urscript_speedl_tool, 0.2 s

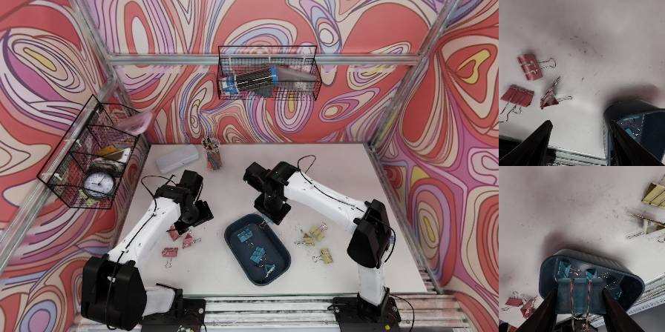R 69 738 386, -2 100 7, 76 6 -64, 49. L -184 762 374, 4 98 19, 88 -13 46, 69. Camera 884, 0 77 64, 100 0 0

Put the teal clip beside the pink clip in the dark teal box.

speedl(in_tool([-0.098, 0.002, 0.092, -0.04, -0.03, 0.28]), a=5) # right
rq_move(165) # right
speedl(in_tool([0.000, 0.000, 0.000, 0.00, 0.00, 0.00]), a=5) # left
rq_move(68) # left
